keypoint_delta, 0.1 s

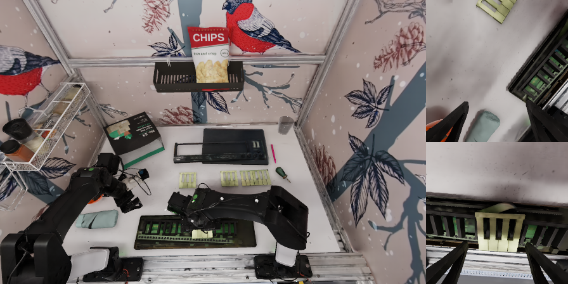R -48 803 265, -2 99 11, 100 1 7, 89. L -317 759 360, 25 95 18, 59 0 -80, 89. Camera 874, 0 76 65, 100 0 0

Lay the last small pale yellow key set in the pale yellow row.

R501501498501502507510498503 L501501494508497495504500503
